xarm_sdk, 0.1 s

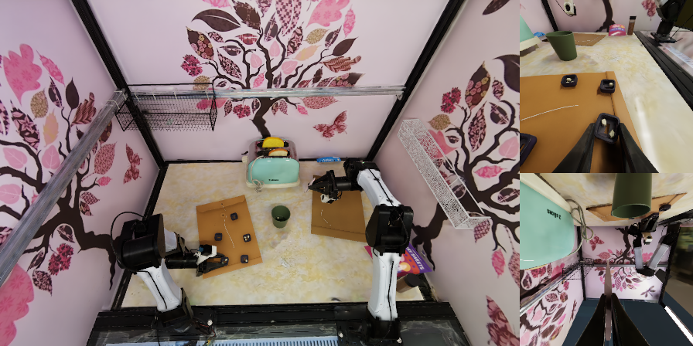R 456 -123 214, -3 98 -18, -100 -3 0, 9. L 202 219 26, 19 -92 -35, -98 -20 0, 32. Camera -85 39 907, 65 5 -76, 8 -100 0
right.set_servo_cartesian([455.7, -123.3, 213.6, -179.9, 79.5, -88.0])
right.set_gripper_position(83)
left.set_servo_cartesian([202.2, 219.0, 25.6, -179.5, -69.2, -79.1])
left.set_gripper_position(292)

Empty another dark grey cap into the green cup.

right.set_servo_cartesian([455.7, -123.3, 213.9, -179.1, 79.6, -87.3])
right.set_gripper_position(0)
left.set_servo_cartesian([212.0, 223.3, 42.0, -162.0, -66.6, -95.7])
left.set_gripper_position(184)
